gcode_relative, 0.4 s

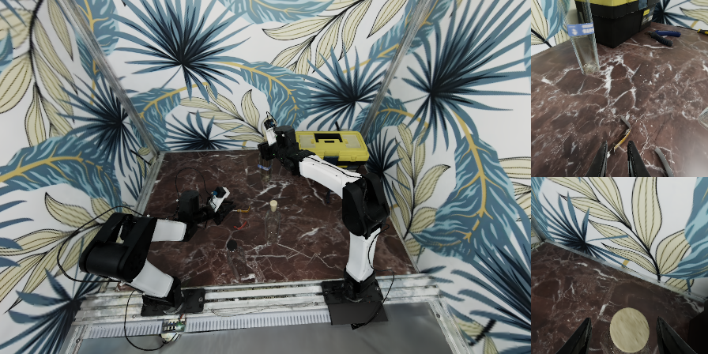R 521 -33 241, 82 41 -41, 45 -89 0, 57. L 324 117 93, 51 -77 -37, -83 -55 1, 18. Camera -118 2 813, 63 -3 -78, -5 -100 0

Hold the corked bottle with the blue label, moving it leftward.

T1 G91 G1 X7.6 Y4.0 Z-6.2 A0.3 B-0.1 C-0.1 S49.7
T2 G91 G1 X0.0 Y0.0 Z0.0 A0.0 B0.0 C0.0 S18.8
